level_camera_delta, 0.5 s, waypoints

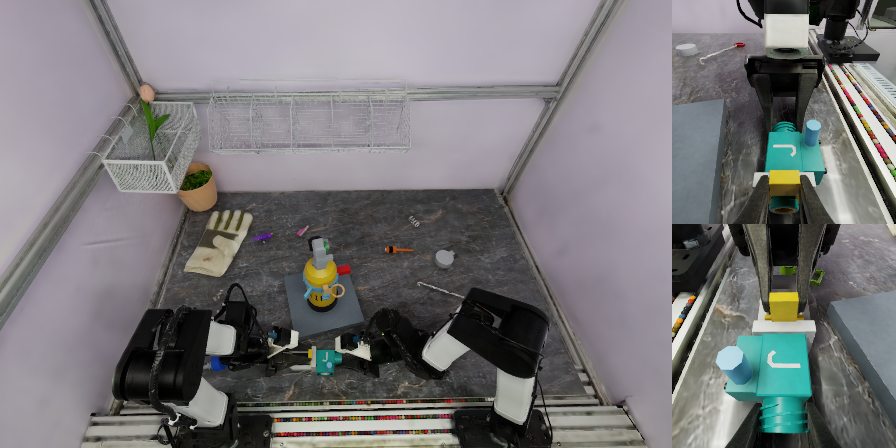R 14 857 267, -88 48 -1, -1 -1 100, 33. L -72 824 266, 95 30 2, 2 1 -100, 20. Camera 878, 0 77 63, 100 0 0

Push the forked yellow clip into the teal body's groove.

R501502499500500499467 L480490497498501502512
